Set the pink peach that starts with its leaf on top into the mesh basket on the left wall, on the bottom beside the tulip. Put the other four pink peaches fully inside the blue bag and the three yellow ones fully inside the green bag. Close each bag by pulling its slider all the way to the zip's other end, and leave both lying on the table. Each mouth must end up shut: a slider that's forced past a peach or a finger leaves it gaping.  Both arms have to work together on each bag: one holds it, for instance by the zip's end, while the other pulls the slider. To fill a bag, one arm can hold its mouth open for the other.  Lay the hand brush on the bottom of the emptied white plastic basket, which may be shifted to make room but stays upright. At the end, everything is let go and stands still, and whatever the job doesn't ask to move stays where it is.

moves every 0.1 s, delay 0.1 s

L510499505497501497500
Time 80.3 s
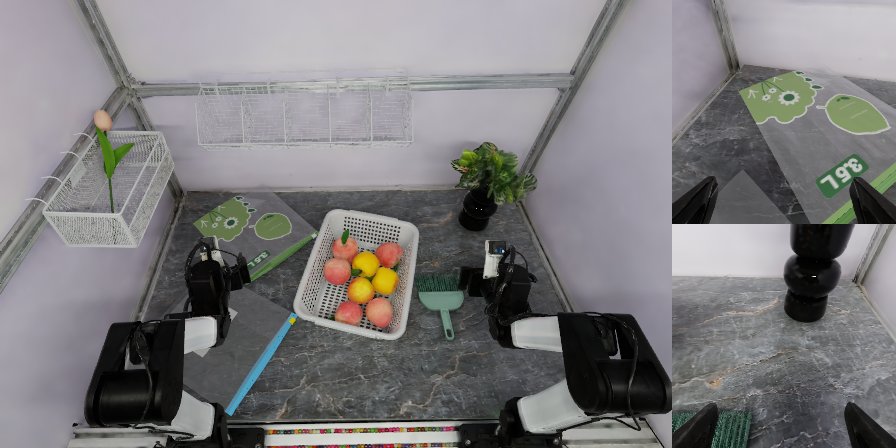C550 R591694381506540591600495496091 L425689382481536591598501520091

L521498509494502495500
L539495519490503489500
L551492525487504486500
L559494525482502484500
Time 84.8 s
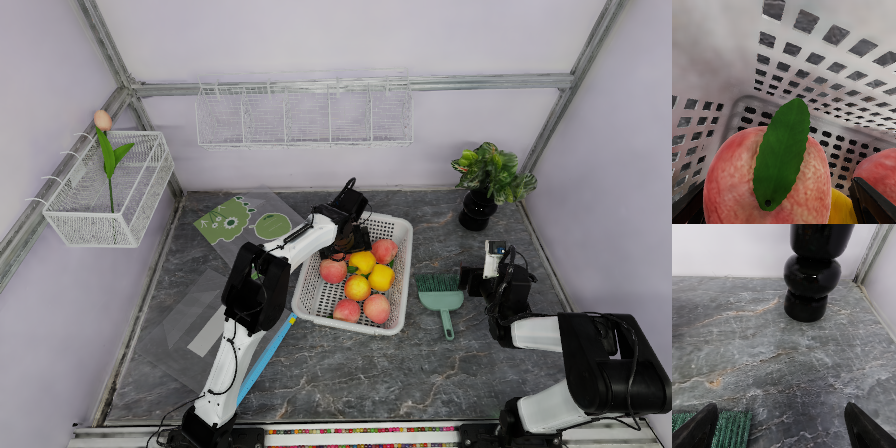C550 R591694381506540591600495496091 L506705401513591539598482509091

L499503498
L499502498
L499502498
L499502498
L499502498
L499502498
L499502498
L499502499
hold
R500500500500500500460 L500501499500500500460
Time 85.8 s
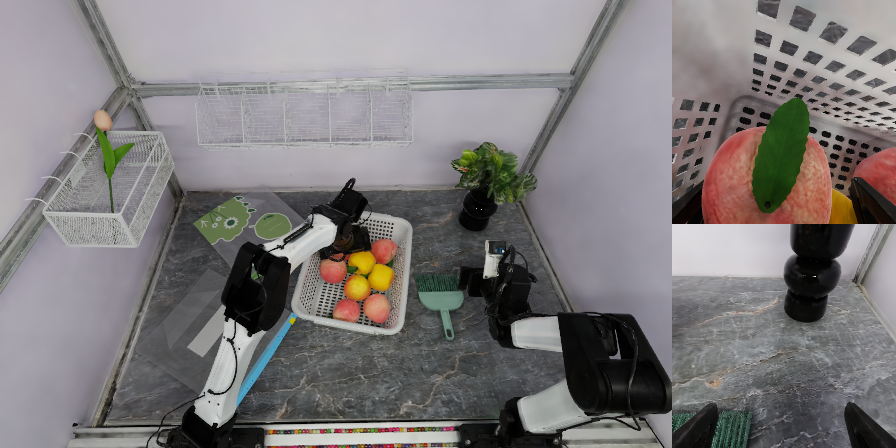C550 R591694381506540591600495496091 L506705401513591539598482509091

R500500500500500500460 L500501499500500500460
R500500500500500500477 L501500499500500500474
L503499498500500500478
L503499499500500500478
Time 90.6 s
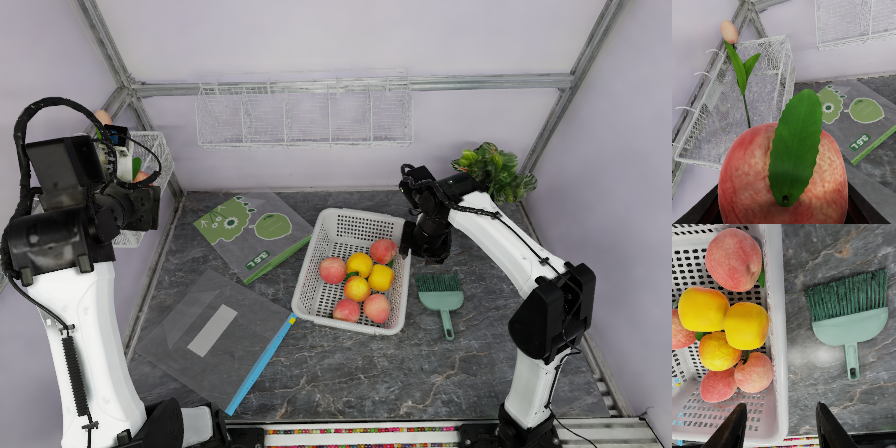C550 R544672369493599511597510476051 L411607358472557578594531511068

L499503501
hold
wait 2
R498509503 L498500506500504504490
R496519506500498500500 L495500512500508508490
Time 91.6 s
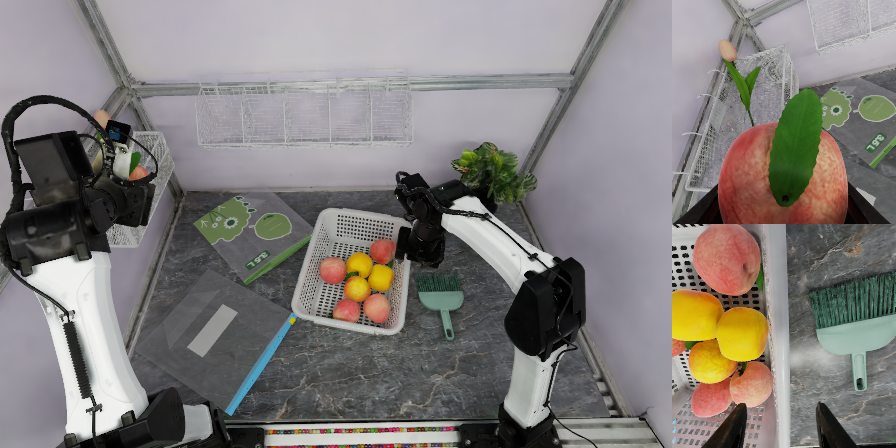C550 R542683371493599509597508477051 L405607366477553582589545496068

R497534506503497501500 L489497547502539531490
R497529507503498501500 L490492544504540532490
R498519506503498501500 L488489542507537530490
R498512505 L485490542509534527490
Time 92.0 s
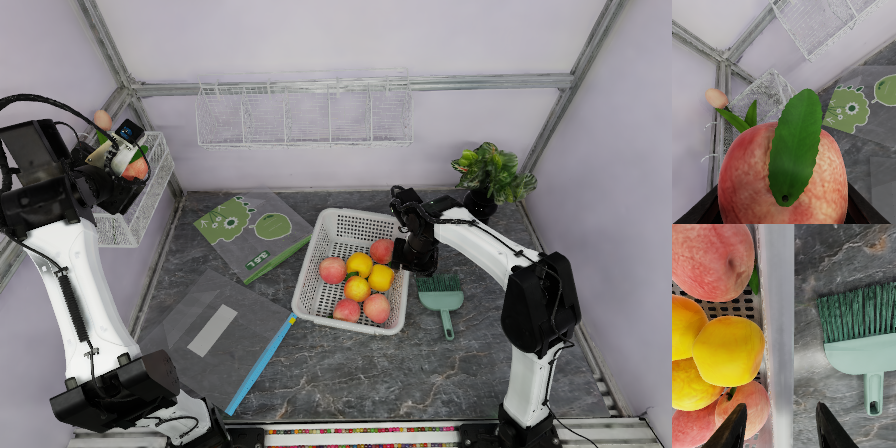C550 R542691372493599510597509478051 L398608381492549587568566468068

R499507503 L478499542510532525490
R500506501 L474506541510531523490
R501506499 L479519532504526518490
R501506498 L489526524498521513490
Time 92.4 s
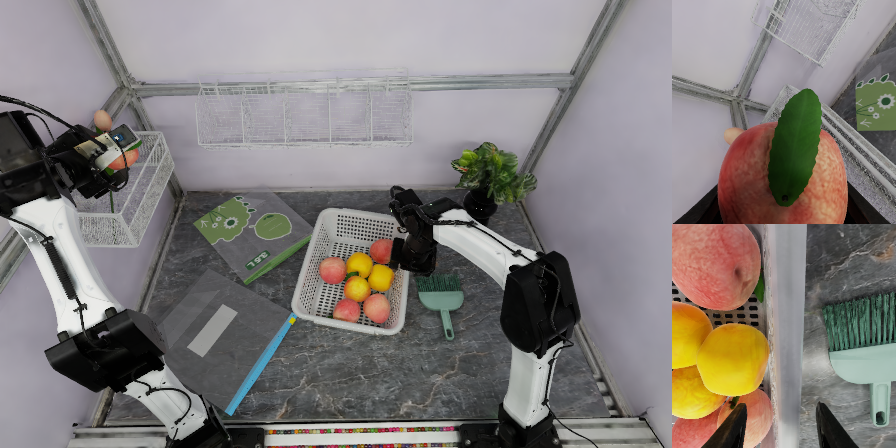C550 R541692373492599512597510479051 L386612394506543590542581459068

R501505498 L502533512493515508490
R501503499 L508538503489511504490
L510540498486508502490
L508544498484505500490
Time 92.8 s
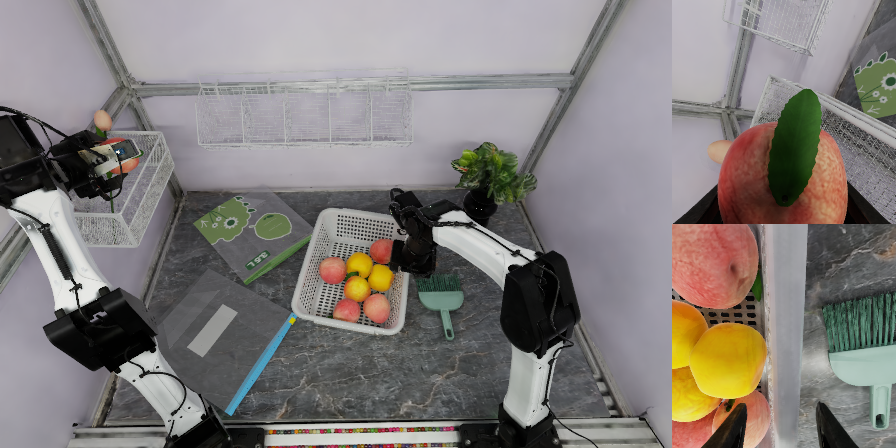C550 R541693373492599511598510480051 L384619397511548587529582451068

L506547499483503499490
L506544498483502500490
L507531497487501500490
L506522497490501499490
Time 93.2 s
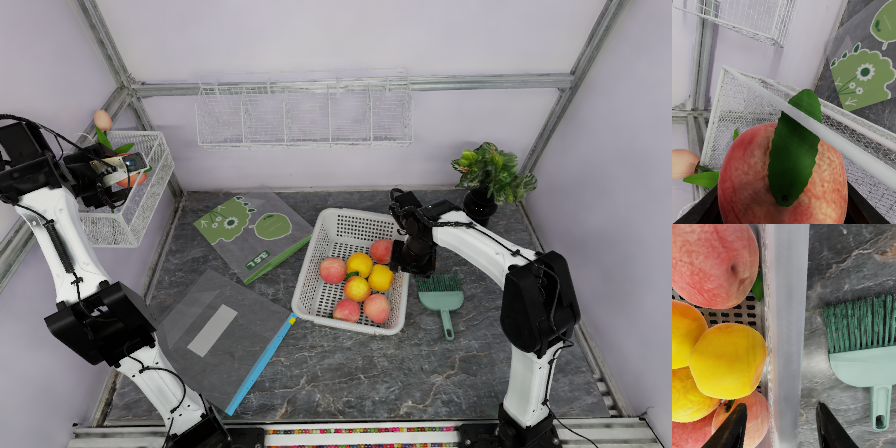C550 R541693373492599511598510480051 L384628397513558581528576441068

L505515497493500498490
L505512498495500498490
L506510498495500498490
L506510498496501498490
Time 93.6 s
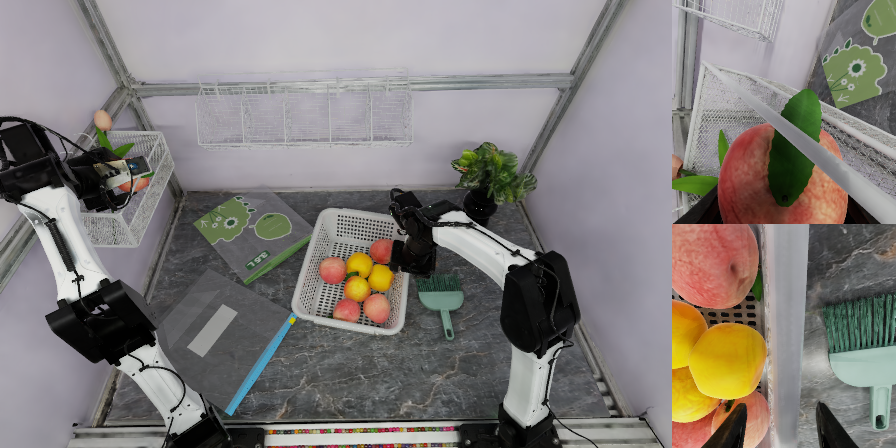C550 R541693373492599511598510480051 L384630397512561579527574439068

L506509498496501498490
L504507499497501498490
L502506499
L501505500
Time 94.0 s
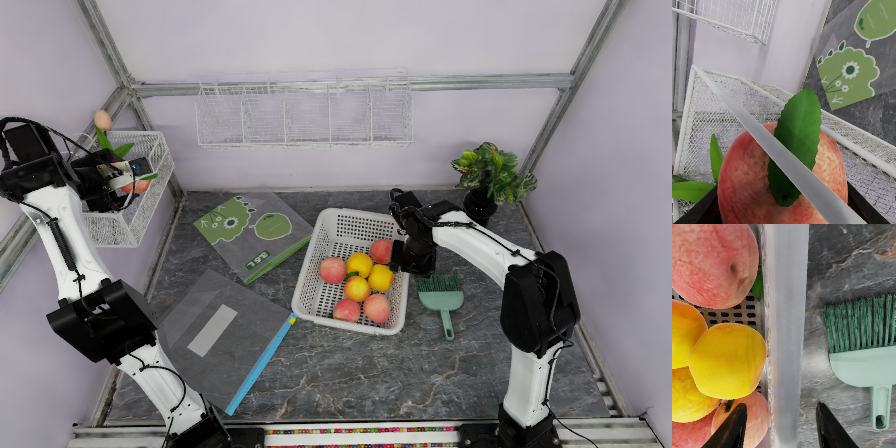C550 R541693373492599511598510480051 L386632396513562577528572437068

L500503501
hold
hold
hold
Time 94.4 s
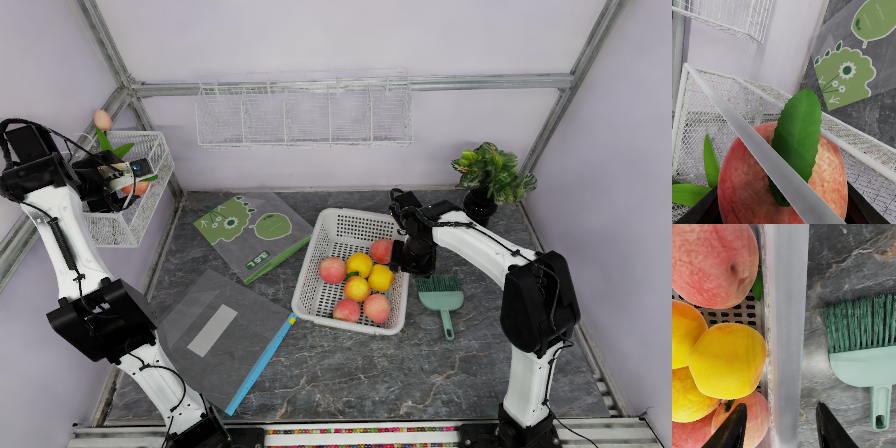C550 R541693373492599511598510480051 L386633396514563576528571436068

hold
hold
hold
R500500500500501500461 L500499500500500500514
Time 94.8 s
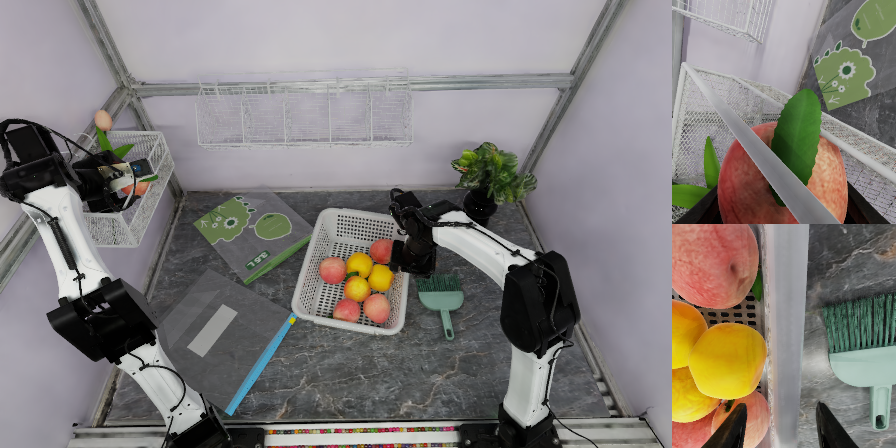C550 R541693373492599511598510480051 L386633396514563576528571436067

R500500500500501500461 L500499500500500500509
R500500500500501500479 L500499500501500500507
R500500500500500500495 L500498500
R500500500500500500495 L500497500
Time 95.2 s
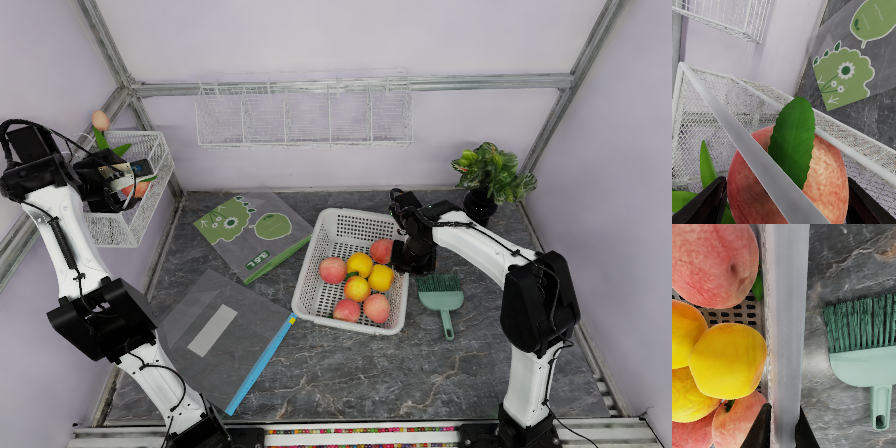C550 R541693373492599511598510480017 L386634396514564576528571435076

R500500500500500500495 L500496500
R500500500500500500505 L500496500
L500484500506500500500
L500471500511500499500
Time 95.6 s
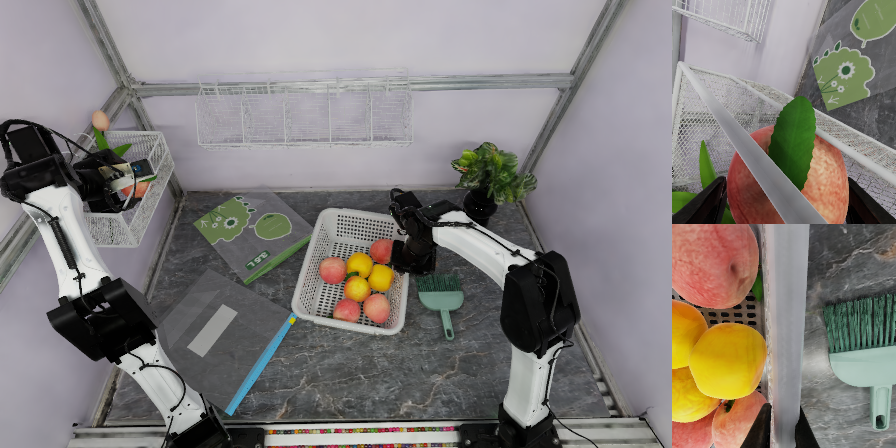C550 R541693373492599511598510480017 L386633397514563576528571436076

R503500494500498500500 L501454499517499498500
R506500488500496500500 L503438497521498497500
R512500477499492500500 L515428487521494496500
R516499467499488499500 L527425479519491495500
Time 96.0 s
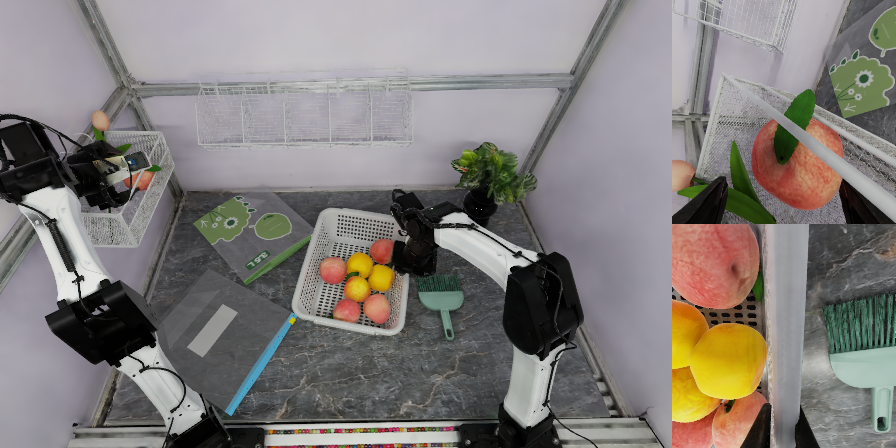C550 R541693372490599513597512481017 L386623398514552584531579447076

R521498457498484498500 L549443469511487493500
R524498453497482497500 L563460464505483493500
R525498454498481497500 L567492468498483492500
R524498455499480497500 L561516473494483492500
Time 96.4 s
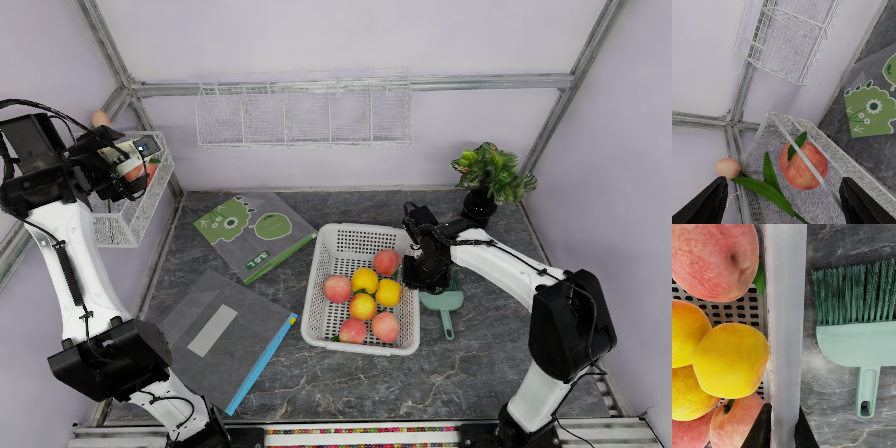C550 R547693359488599511599513492017 L408610387510545589539580455076

R523498458499481497500 L542542485492484493500
R522497461499481497500 L531556495492485495500
R518497469499484497500 L526559498494487497500
R515497475499486497500 L527554498497488500500
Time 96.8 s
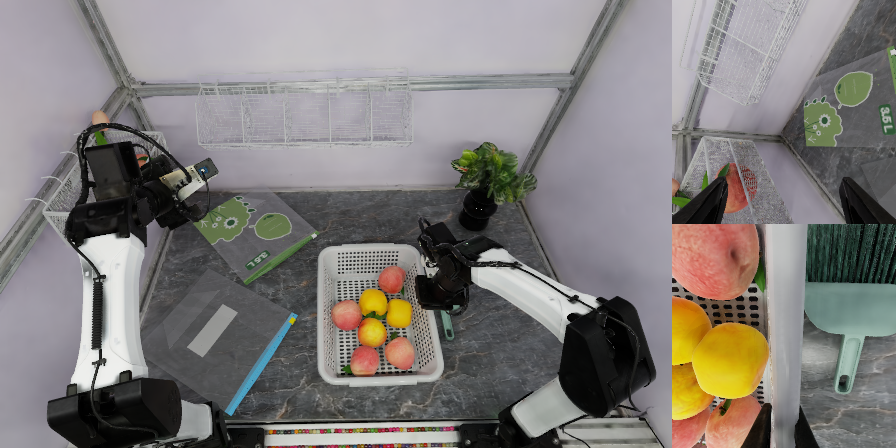C550 R552693348486599509599513506017 L427631382509558581547570445076

R511497483499490497500 L529547495501490501500
R508497489500492497500 L529542493503490502500
R507497492500494497500 L528541492504490502500
R507497493500495497500 L528542492504490502500
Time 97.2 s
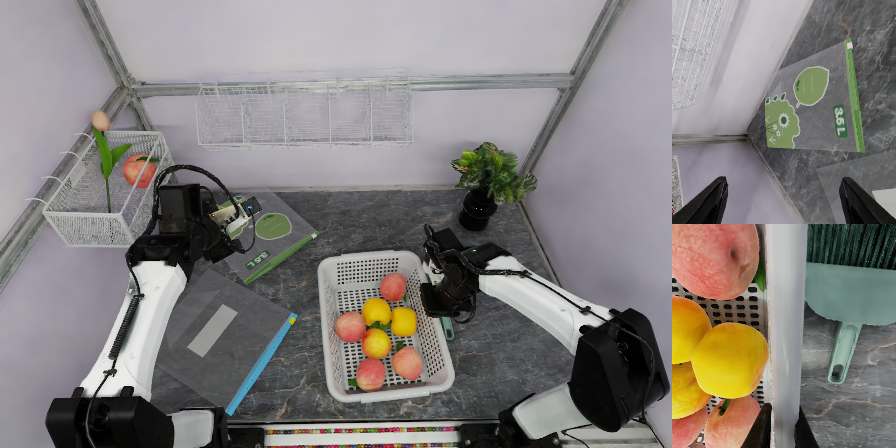C550 R553693346486599509599513510016 L441654377506565576546565440076

R507497494500495497500 L527544490505490502500
R507497494500495497500 L526545489506490502500
R506497494500496497500 L523541488508490502500
R505498496500497498500 L521536489509490502500
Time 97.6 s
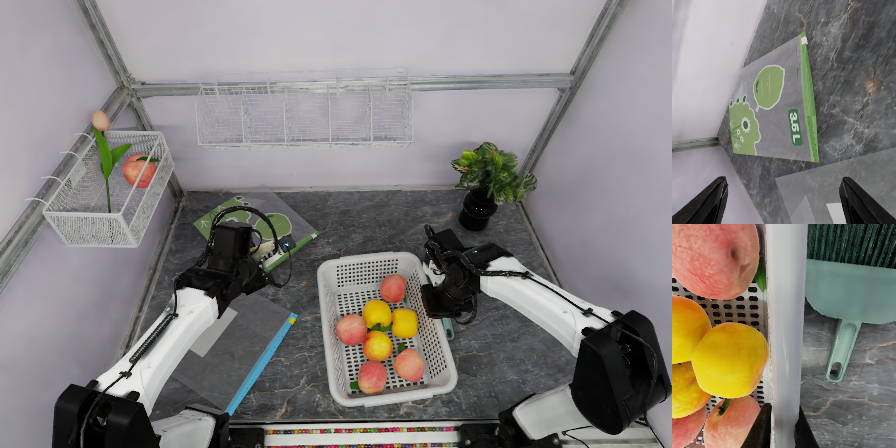C550 R554692344487599508598512514016 L455676369504570572543564436076

R504499498 L514522495510491501500
R502500500 L509511500510491500500
L501499506510491499500
L497495507508492499500
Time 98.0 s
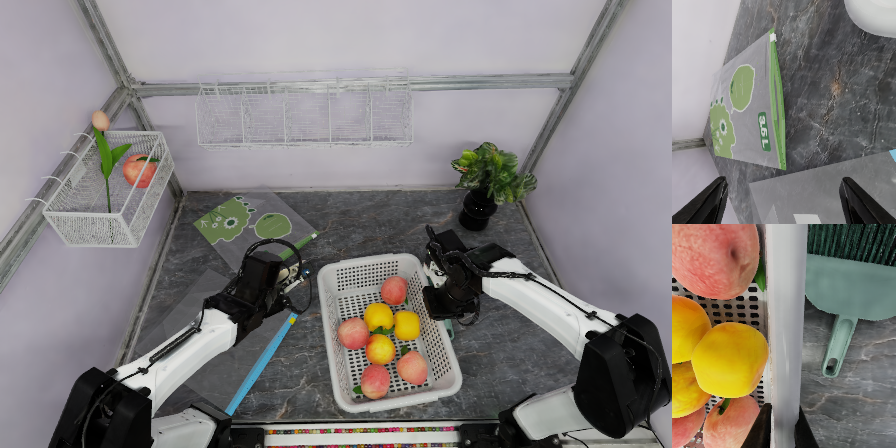C550 R554692344487599508598511516016 L460685365501568574542567438076

L494493507506493499500
L494493506505494500500
L495495505504495500500
L495496504503496500500
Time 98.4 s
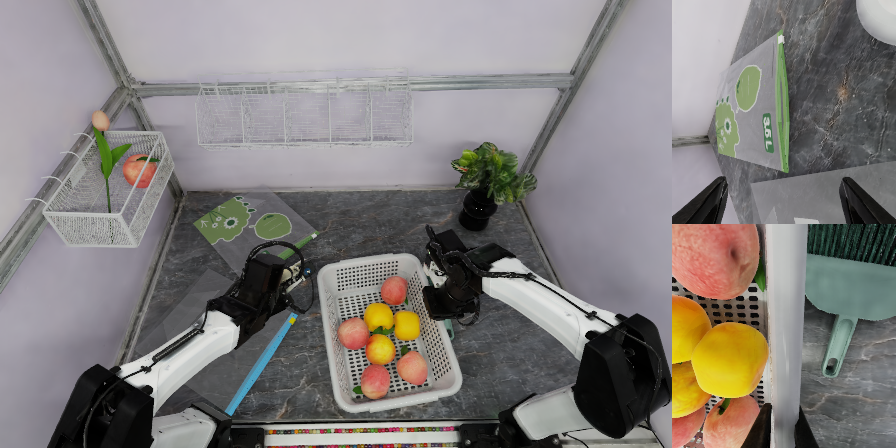C550 R554692344487599508598511516016 L460685366499565576545569442076

L496497503502497500500
L497499501
L498500500
hold
